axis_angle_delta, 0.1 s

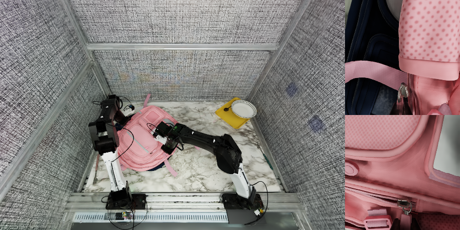R 266 92 77, 10 21 -97, 84 -55 -3, 11. L 464 391 75, 18 -10 -98, -58 -81 -3, 4. Camera -127 65 886, 64 0 -77, 0 -100 0

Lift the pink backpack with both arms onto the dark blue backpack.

right position: 1.6 -0.2 0.4; rotation: 0.38 -0.86 -0.34 2.8; gripper: 0.0
left position: 0.6 0.2 0.0; rotation: 0.72 -0.66 0.20 2.2; gripper: 0.0
